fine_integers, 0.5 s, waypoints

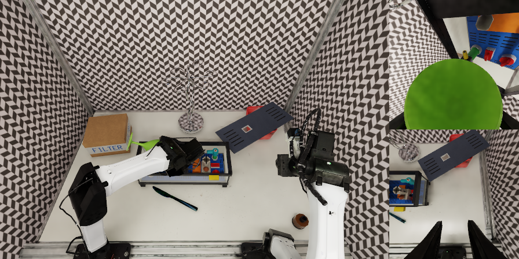R 235 -344 269, 58 0 -82, 0 -100 0, 46. L 336 108 205, 70 49 -52, -70 33 -64, 79. Camera -119 -37 889, 63 0 -78, 0 -100 -1
23471,-34445,26860,-29932,-17,-9524,4591,33647,10775,20474,-14025,15896,-1390,7912

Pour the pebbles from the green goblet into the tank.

23443,-34433,26835,-29935,-20,-9500,4615,33254,11387,20825,-12327,15418,549,7301
